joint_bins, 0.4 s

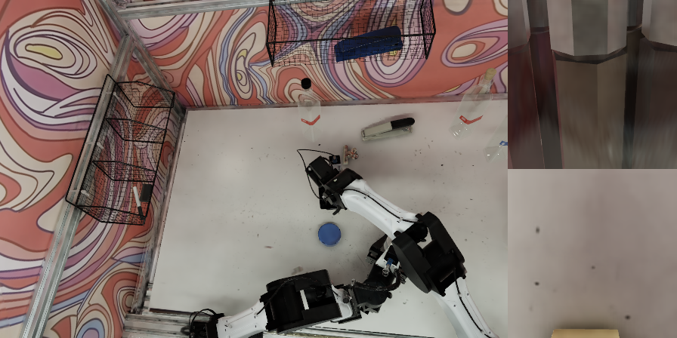R joints 41 137 109 -49 10 35, 404 12 16, 28 2 -96, 9 -100 0, 22. L joints -71 136 57 79 -44 1, 272 -144 82, 89 -46 -1, -46 -89 -2, 60. Camera -7 2 1064, 43 23 -88, 10 -97 -21

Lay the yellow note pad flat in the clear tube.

127 109 153 82 127 123 31 128 128 128 128 129 128 122
